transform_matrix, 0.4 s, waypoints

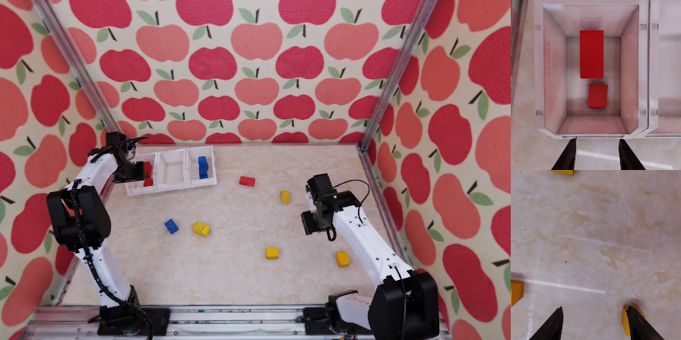R 254 -258 124, 28 -2 -96, 18 -98 8, 58. L 477 398 105, 40 6 -92, 15 -99 0, 41. Camera -132 -66 873, 64 1 -77, 0 -100 -1
right matrix: 0.942 0.181 0.281 0.254 0.195 -0.981 -0.022 -0.258 0.271 0.075 -0.960 0.124; gripper: 0.058
left matrix: 0.905 0.150 0.397 0.477 0.136 -0.989 0.064 0.398 0.402 -0.004 -0.916 0.105; gripper: 0.041

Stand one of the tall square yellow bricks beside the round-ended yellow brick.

right matrix: 0.986 0.163 0.028 0.218 0.164 -0.983 -0.085 -0.305 0.013 0.088 -0.996 0.111
left matrix: 0.907 0.158 0.390 0.429 0.141 -0.987 0.073 0.388 0.397 -0.012 -0.918 0.133; gripper: 0.040
